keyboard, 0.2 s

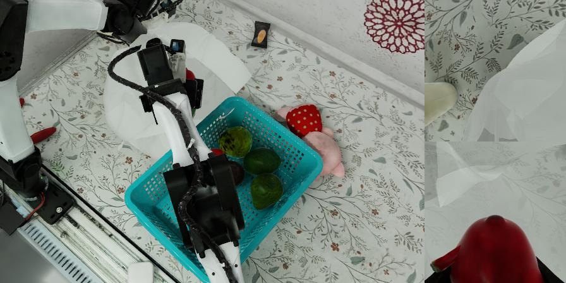R -79 740 554, 11 74 66, 99 -1 -15, 77. L -168 729 688, 13 87 48, 68 27 -68, 3. Camera 795, 0 88 48, 100 0 0

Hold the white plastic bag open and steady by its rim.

R> d4 f8 w13 x24 L> f1 x3
